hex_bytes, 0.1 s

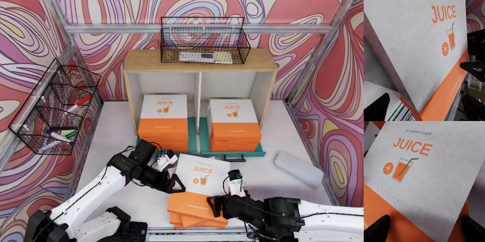R 140 733 238, -44 72 55, 90 34 27, 92. L -29 724 275, 75 65 -11, 57 -72 -40, 93. Camera 870, 0 78 63, 100 0 0

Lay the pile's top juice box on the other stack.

80080080080080080008E7FE7FC802800800800090
